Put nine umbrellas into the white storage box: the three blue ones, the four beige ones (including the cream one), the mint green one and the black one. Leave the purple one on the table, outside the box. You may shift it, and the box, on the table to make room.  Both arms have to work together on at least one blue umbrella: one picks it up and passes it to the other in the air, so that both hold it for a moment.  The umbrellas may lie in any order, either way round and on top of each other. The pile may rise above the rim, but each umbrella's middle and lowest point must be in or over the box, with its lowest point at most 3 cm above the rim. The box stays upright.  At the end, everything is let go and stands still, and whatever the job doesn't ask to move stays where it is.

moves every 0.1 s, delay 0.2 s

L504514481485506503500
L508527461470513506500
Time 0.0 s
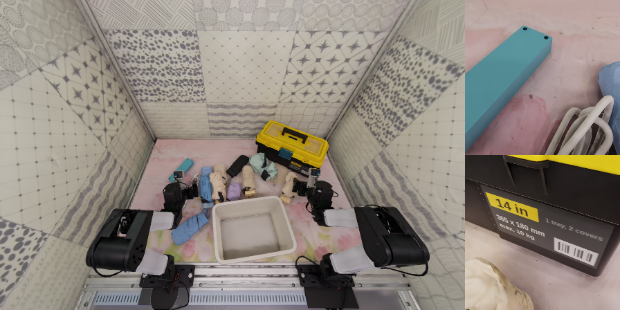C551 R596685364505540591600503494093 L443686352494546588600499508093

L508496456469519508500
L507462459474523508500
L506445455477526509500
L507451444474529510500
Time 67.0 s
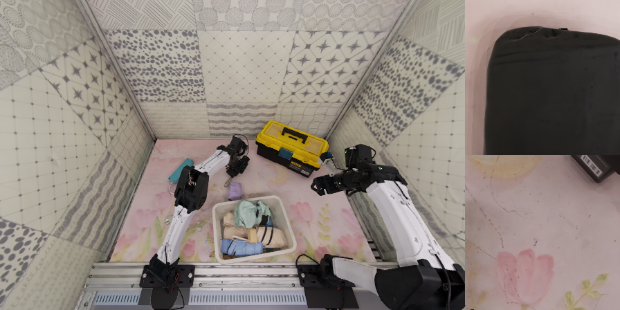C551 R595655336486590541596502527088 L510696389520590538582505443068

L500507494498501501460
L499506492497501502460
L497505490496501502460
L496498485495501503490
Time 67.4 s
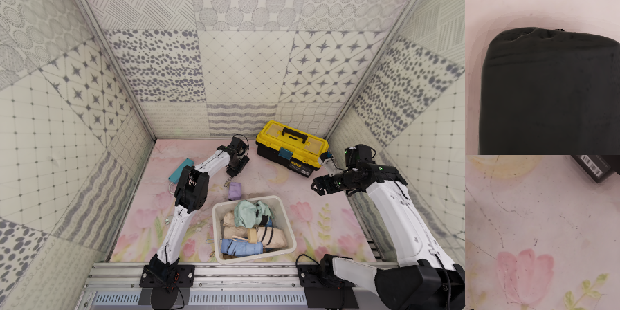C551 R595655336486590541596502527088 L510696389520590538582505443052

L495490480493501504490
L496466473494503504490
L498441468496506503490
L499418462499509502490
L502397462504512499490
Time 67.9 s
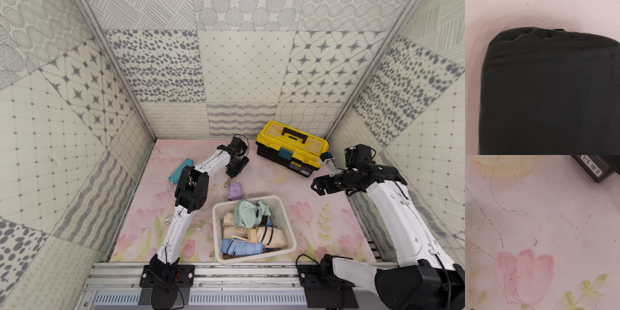C551 R595655336486590541596502527088 L509695384517593532582504442052

L504381464509513496490
L504378463510515495490
L506387465511514494490
L506399467510514494490
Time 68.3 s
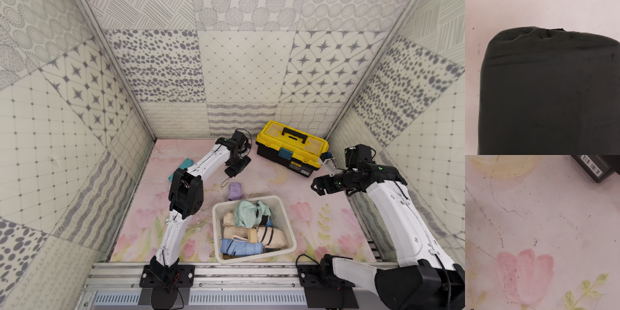C551 R595655336486590541596502527088 L510670375519593531575506435052

L505423473508511495490
L504439479507509495490
L501458484505506496490
L499468487504505497490
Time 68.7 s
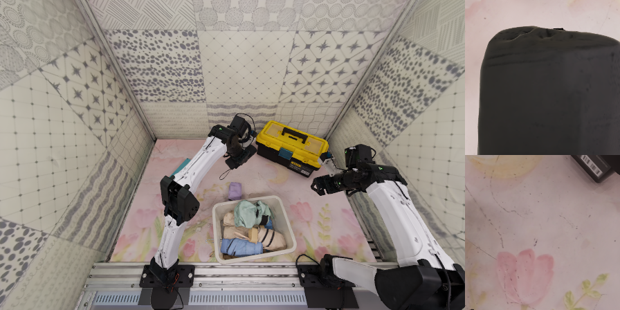C551 R595655336486590541596502527088 L513648369526589537569509428052

L500471490504504496490
L501470492505503495490
L502469494506503495490
L503470495506503495490
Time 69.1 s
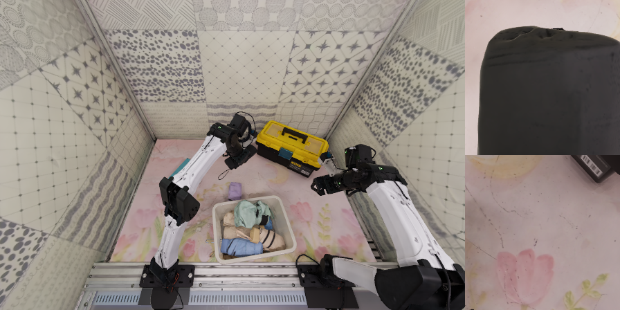C551 R595655336486590541596502527088 L512647368525590535568509427052

L502471495506503495490
L502476496505502496490
L501486498503501497490
L502498501
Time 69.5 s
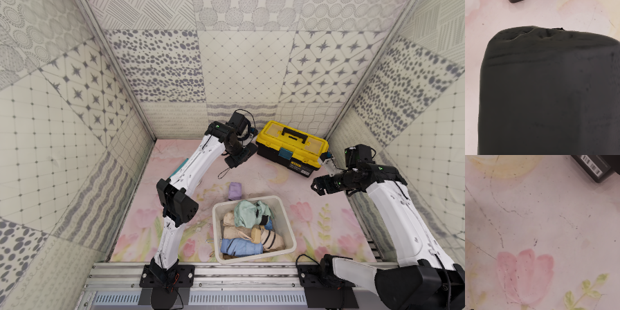C551 R595655336486590541596502527088 L512642367529588537567509426052

L502506503
L502508503
L502508503
L502508503
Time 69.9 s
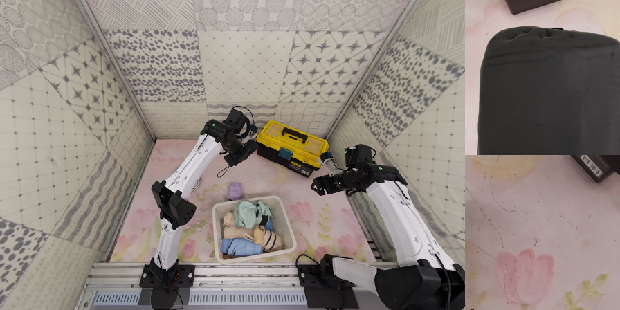C551 R595655336486590541596502527088 L512638366531587539567510426052

L501508503
L501508502
L501508501
L500508501
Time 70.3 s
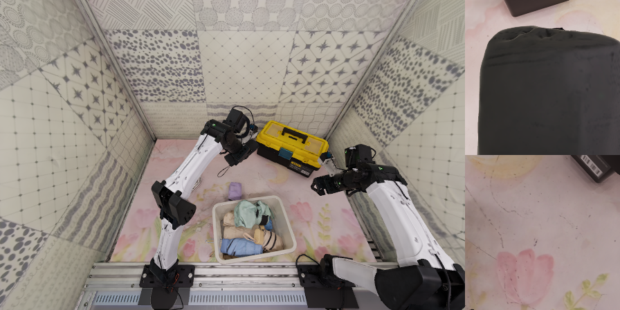C551 R595655336486590541596502527088 L513638366532586540567510426052

L500508501
L500507501
L500505500
L500502500
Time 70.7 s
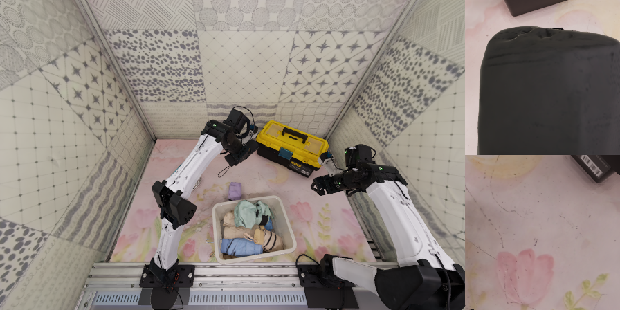C551 R595655336486590541596502527088 L513639366531587539567510426052

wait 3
L501499490500503502490
L503499480500505503490
L508498454499510506490
L511490433500514507490
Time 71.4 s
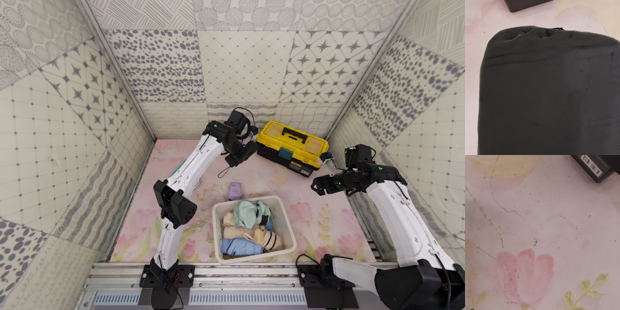C551 R595655336486590541596502527088 L514643365530588536565509425052

L512475419502517506490
L511468417504517504490
L507473419502516505490
L504483421500515508490
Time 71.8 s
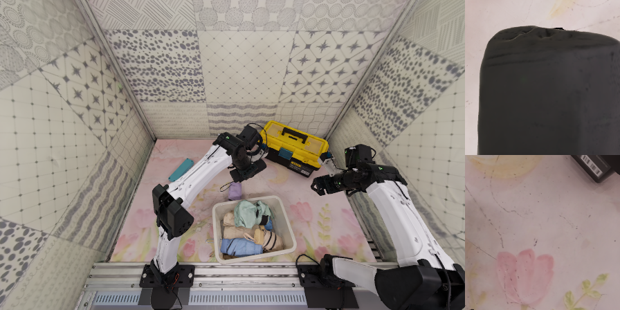C551 R595655336486590541596502527088 L522644342529592527550510414052

L504492423499515510490
L503496424498515511490
L499506433496512513490
L496512444496510515490
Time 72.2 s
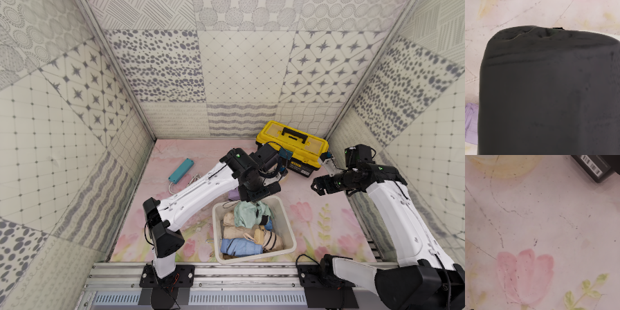C551 R595655336486590541596502527088 L529641320528594521532512406052

L491529463494506519490
L489546476493503524490
L488557490492500526490
L486558496492499525490
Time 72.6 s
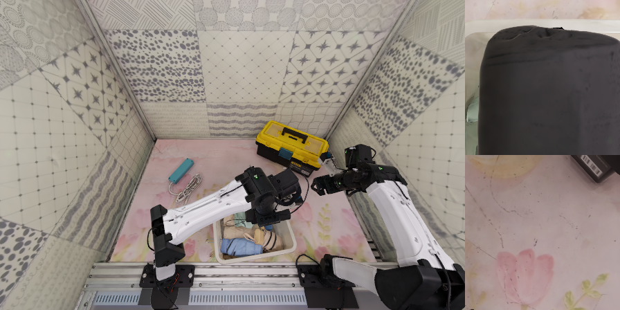C551 R595655336486590541596502527088 L534647302518598511515509402052

L485540499495498519490
L484524499497498514490
L485510499498498510515
L485504499499499508515
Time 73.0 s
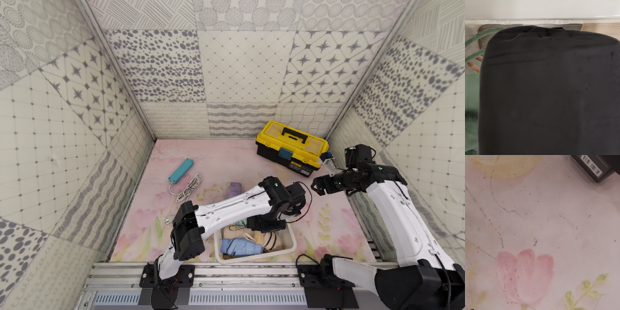C551 R595655336486590541596502527088 L535663302500600505514505401052

L487500499499499507513
L488498501500499506500
L488488501501498503500
L489479502503498500500
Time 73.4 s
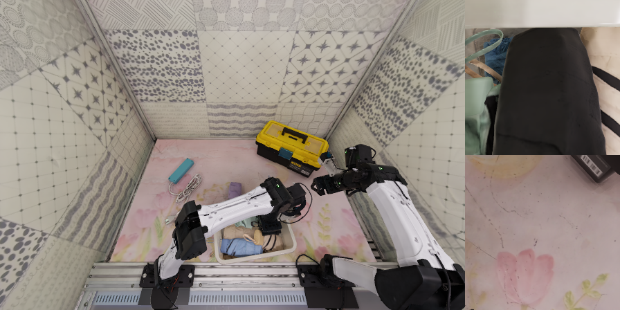C551 R595655336486590541596502527088 L535663301500600505514505401065

L487458503506496492500
L487436505509495484500
L474428509510490481500
L461434513510486482500
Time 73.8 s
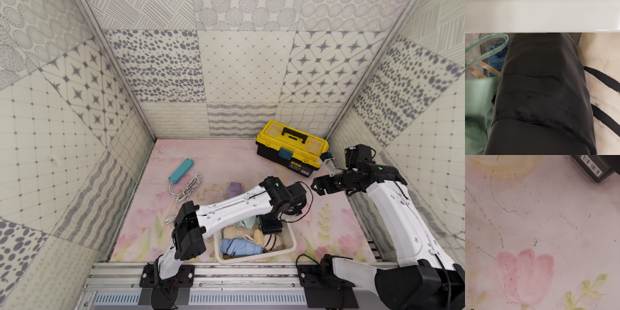C551 R595655336486590541596502527088 L535657302507599508515507401065

L442461518507480489508
L430484525504475495508
L423497528502472497509
L422498528501471497506
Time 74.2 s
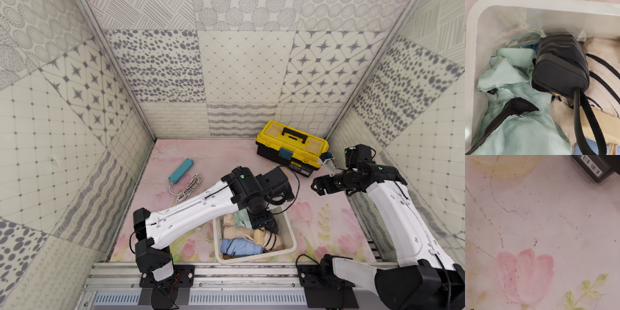C551 R595655336486590541596502527088 L521640305524595518532510406072

L423496527502472495508
L424494525502472495505
L425496524502473495507
L426497523501473495505
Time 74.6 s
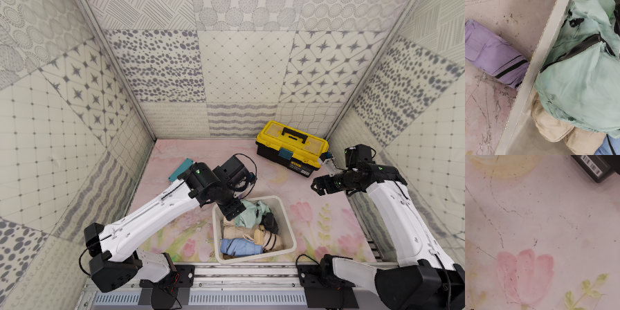C551 R595655336486590541596502527088 L495640314522594528560509420082

L432500519500475496507
L438500516500477496500
L455501509499485498500
L468502503499490499500
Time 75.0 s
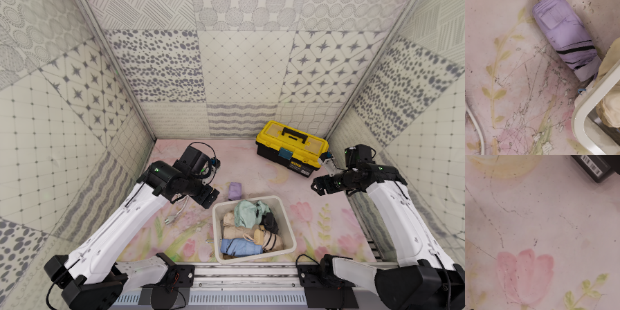C551 R595655336486590541596502527088 L472638322517591537583507444091

L484502497498496500500
L492503494
L496502492
L495502492
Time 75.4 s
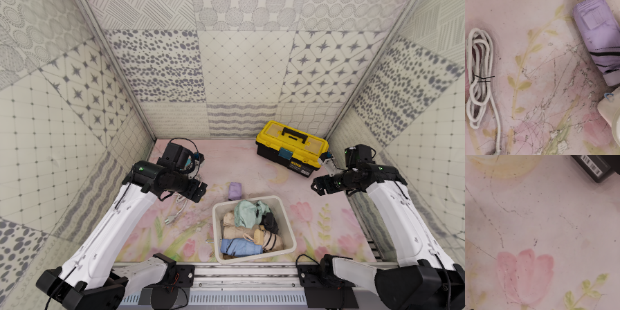C551 R595655336487590541596502527088 L465639324515591538588506452091

L495502493
L495502493
L495502493
L496502493
L497502494
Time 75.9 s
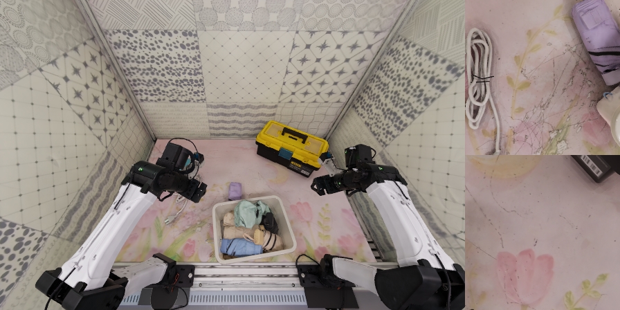C551 R595655336487590541596502527088 L465639324515591538588505452091

L499502496
L499501498
hold
hold
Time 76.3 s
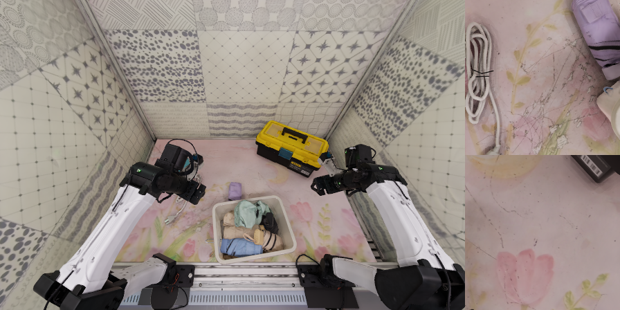C551 R595655336487590541596502527088 L464639323515592537587505452091

hold
hold
hold
hold
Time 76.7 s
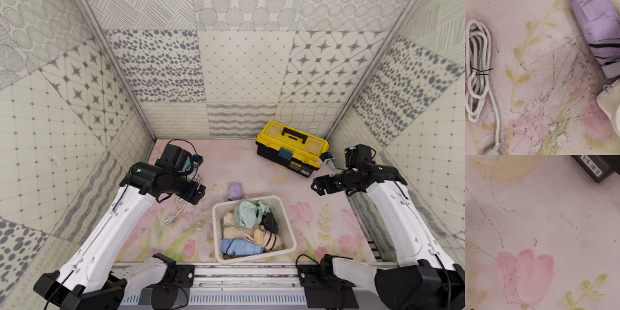C551 R595655336487590541596502527088 L464639322515592537587505452091

hold
hold
hold
hold
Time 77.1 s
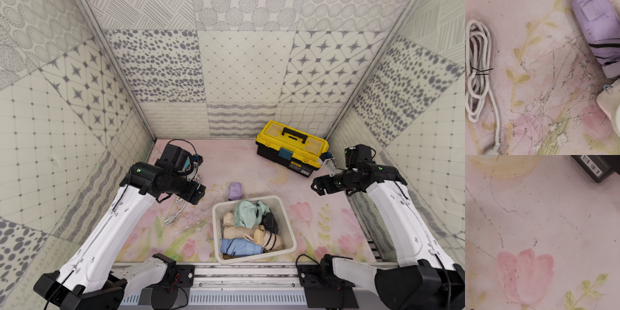C551 R595655336487590541596502527088 L464639322515592537587505452091

hold
hold
hold
hold
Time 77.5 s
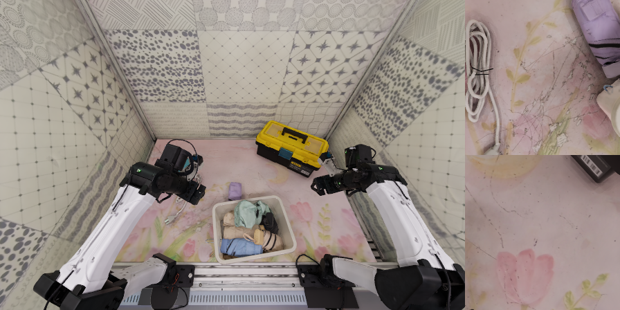C551 R595655336487590541596502527088 L464639322515592537587505452091

done
